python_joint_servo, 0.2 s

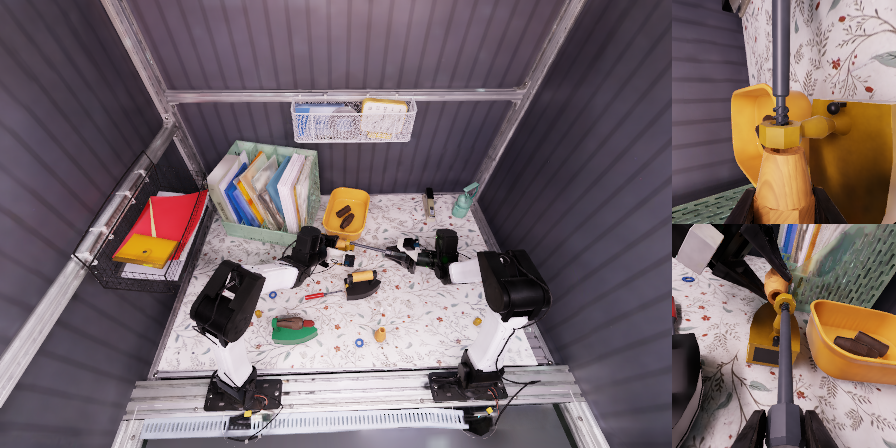R joints 3 107 42 34 -62 -43, 384 -140 102, 37 90 -24, 91 -31 26, 21. L joints -28 105 54 22 8 86, 426 43 109, 69 -54 -48, -48 15 -86, 32. Camera -118 57 883, 63 -2 -78, -4 -100 0
right.servo_j([0.044, 1.866, 0.741, 0.598, -1.078, -0.757])
right.gripper.move(0.021)
left.servo_j([-0.495, 1.824, 0.941, 0.382, 0.136, 1.494])
left.gripper.move(0.032)

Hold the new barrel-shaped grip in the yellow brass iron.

right.gripper.move(0.009)
left.servo_j([-0.478, 1.855, 0.967, 0.389, 0.200, 1.509])
left.gripper.move(0.021)
